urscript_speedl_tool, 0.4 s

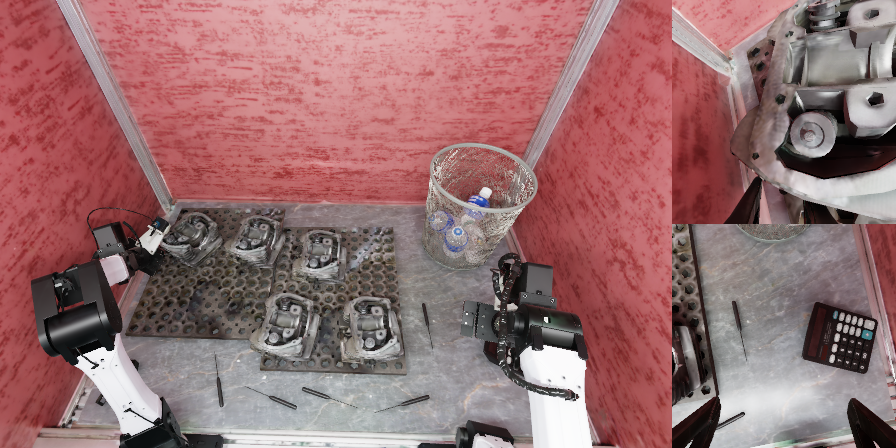R 315 679 336, 11 88 46, 98 0 -22, 89. L -508 808 627, 0 66 75, 86 38 -34, 26. Camera 882, 0 74 67, 100 0 0

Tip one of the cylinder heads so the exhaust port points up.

speedl(in_tool([-0.005, 0.001, 0.001, 0.01, -0.01, 0.01]), a=5) # right
rq_move(0) # right
speedl(in_tool([0.006, 0.007, 0.005, 0.00, 0.00, 0.00]), a=5) # left
rq_move(181) # left
